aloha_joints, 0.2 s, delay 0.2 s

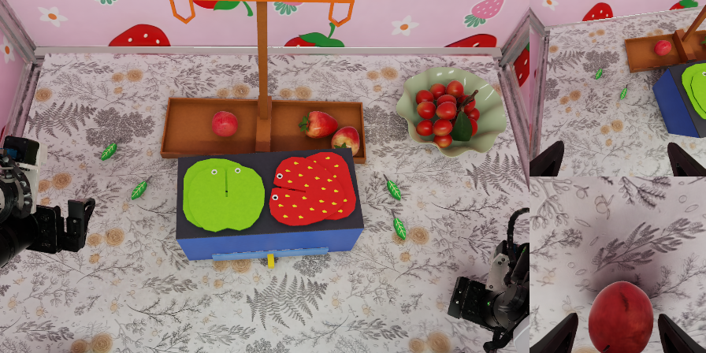R joints -30 55 24 -48 -1 -9, 139 -378 34, 19 -7 -98, -37 -93 0, 76. L joints 7 52 62 -56 11 13, 253 305 263, 70 -11 -71, -17 -99 -1, 96. Camera 5 -6 867, 43 1 -90, 0 -100 -1
[0.127, 0.908, 1.076, -0.981, 0.198, 0.228, 1.00, -0.520, 0.967, 0.427, -0.831, -0.024, -0.150, 0.79]

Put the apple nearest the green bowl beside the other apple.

[0.127, 0.908, 1.076, -0.981, 0.198, 0.228, 1.00, -0.525, 0.981, 0.429, -0.798, -0.023, -0.146, 0.74]
